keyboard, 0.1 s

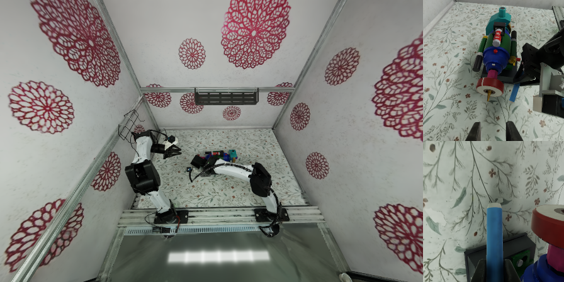R -54 783 411, -17 87 46, -5 -47 88, 14. L -206 637 454, 85 49 17, 19 1 -98, 23. Camera 878, 0 76 65, 100 0 0

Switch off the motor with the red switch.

R> d8 r12 s3 k1 q1 x14 L> x1
